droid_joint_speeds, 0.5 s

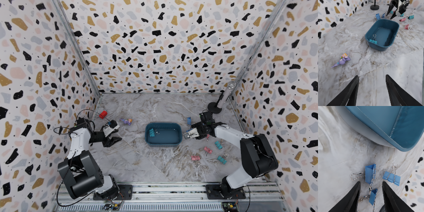R joints 15 93 51 -20 -10 -97, 347 -176 53, 40 30 -87, 80 35 49, 44. L joints 28 82 56 -63 53 88, 265 296 153, 39 -70 -59, -87 -49 0, 60. Camera -123 74 891, 64 -2 -77, -1 -100 2

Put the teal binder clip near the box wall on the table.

[-0.01, -0.08, 0.02, -0.10, -0.01, -0.01, 0.51, 0.00, 0.00, 0.00, 0.00, 0.00, 0.00, 0.34]
